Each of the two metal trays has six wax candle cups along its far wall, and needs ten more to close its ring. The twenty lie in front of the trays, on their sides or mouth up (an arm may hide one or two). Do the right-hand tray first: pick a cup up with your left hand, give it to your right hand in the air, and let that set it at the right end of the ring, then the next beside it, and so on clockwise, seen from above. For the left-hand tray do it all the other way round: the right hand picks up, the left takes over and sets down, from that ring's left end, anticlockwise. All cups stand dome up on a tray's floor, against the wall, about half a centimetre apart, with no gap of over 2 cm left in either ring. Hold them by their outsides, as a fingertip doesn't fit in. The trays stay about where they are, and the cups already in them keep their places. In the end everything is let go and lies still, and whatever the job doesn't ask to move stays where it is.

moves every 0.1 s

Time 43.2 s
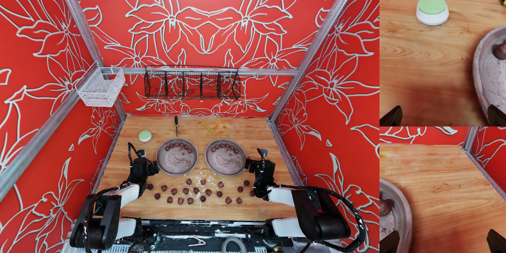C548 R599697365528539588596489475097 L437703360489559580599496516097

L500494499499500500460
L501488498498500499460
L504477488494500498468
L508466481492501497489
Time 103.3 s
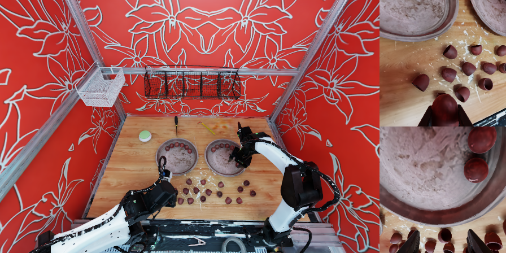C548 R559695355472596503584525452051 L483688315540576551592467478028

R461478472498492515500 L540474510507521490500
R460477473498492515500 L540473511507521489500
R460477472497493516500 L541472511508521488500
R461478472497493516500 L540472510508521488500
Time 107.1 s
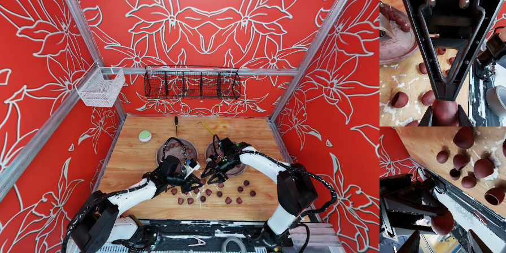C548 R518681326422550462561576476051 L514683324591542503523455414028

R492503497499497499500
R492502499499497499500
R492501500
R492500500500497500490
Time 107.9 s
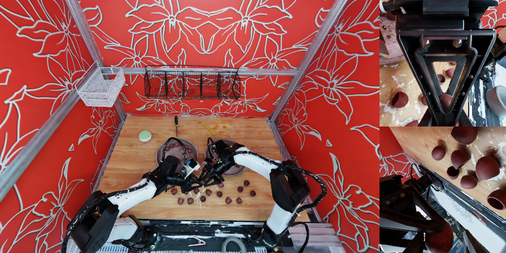C548 R514684323426550456564574477042 L514683324591542503523455414028

R498496503
R498496503
R498496503
R498496503
R498497502
R499498501
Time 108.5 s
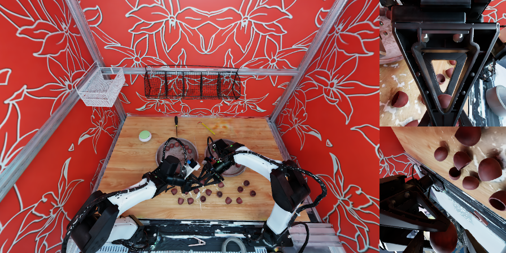C548 R513683324425550456563574478042 L514683324591542503523455414028

hold
R500500500500500500481
R500500500500500500481
R500500500499500500490
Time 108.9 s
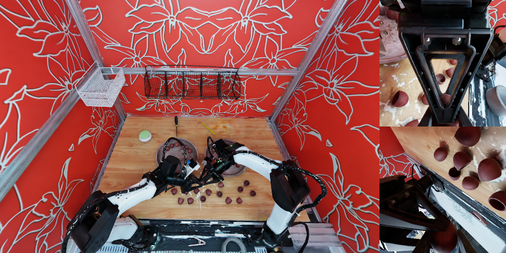C548 R513683324426551456563574478028 L513683324591542503524455414028

hold
hold
hold
R500499500500500500506 L501499501501500500525
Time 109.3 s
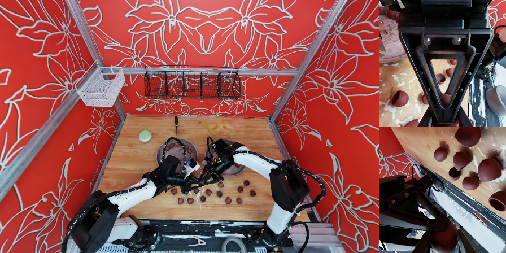C548 R513683324425550456563574478028 L513684324591542503524454414032

L501499501501500500525
L501499500501500500515
hold
hold
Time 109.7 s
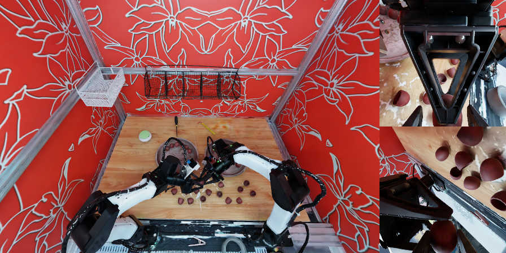C548 R513683324425550456563575478028 L513684324590542504525455414052

hold
R501501500
R502501500 L500499500
R505499502501502500500 L495502498500499500500
R508496504502503500500 L491505495
R511493506502505500500 L488507492499498501500
R513490507503506499500 L486507492
R514488506503508497500 L489501495500497501500
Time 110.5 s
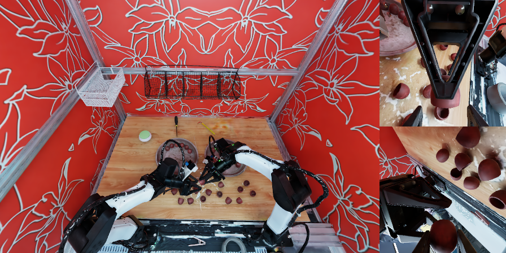C548 R514681326424550459562575476028 L511685322590543505526454415052

R514487505503509494500 L491500496500497502500
R521492509503512488500 L491497497501497505500
R528497515502515484500 L489497497501496507500
R537502522502518481500 L483498498502495510495
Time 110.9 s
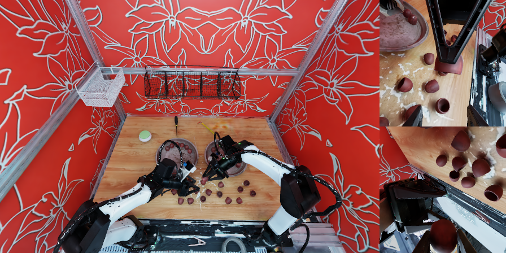C548 R519678328424557467565570470028 L508685322588547508531456416051

R543505525502518480500 L479497500503495512495
R536504521503514483500 L482498501503496511500
R536505522504513484500 L477503501503496512500
R538506522504512484500 L472508500503495513500
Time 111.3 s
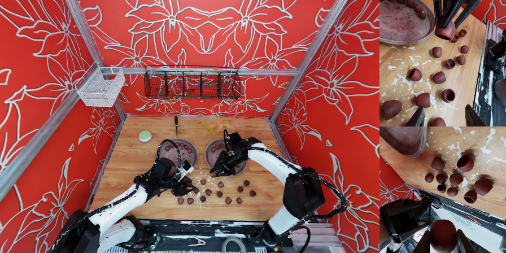C548 R529681335430568477570559460028 L503684322583555513539462416048

R538506522504512485500 L471508500503495513500
R541506524504513485500 L470508500504496513500
R542509524504513484500 L469511500504496514500
R539509522504512484500 L471510500504496513500
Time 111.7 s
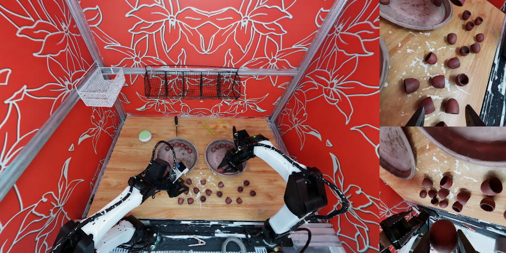C548 R540683342437576486572551452028 L494687323574564520548470418048

R541511524504512483500 L472511499504496513500
R542513525503513482500 L472513498504496514500
R537512522502512484500 L476513498503496513500
R538516522502514482500 L476517497503495514500
